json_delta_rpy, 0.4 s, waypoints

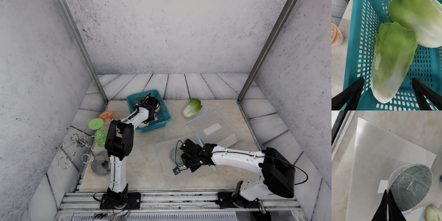R 176 -40 65, 18 29 -94, 80 51 31, 4. L 478 219 97, 46 30 -84, 35 -92 -14, 95. Camera -134 73 878, 66 -1 -75, -1 -100 0

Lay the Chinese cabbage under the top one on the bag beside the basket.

{"right": {"position": {"x": -0.9, "y": -1.2, "z": -2.6}, "rotation": {"roll": -0.4, "pitch": 0.3, "yaw": 0.0}, "grip": 0.00}, "left": {"position": {"x": 4.7, "y": 5.2, "z": -39.2}, "rotation": {"roll": 0.6, "pitch": 2.6, "yaw": -1.2}, "grip": 1.00}}
